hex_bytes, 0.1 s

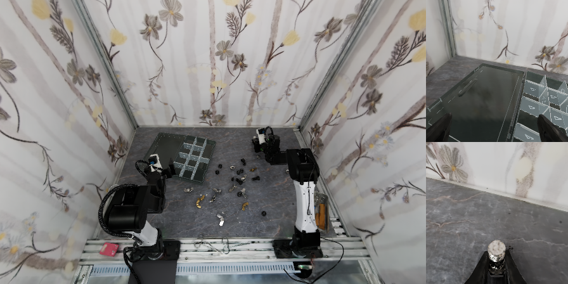R 288 881 740, -37 39 85, 92 1 40, 15. L -250 775 499, -11 16 98, 98 -12 13, 93. Camera 907, 1 77 63, 100 -2 0

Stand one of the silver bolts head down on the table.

7E07FE8088087FB807FFF800800800800800800000
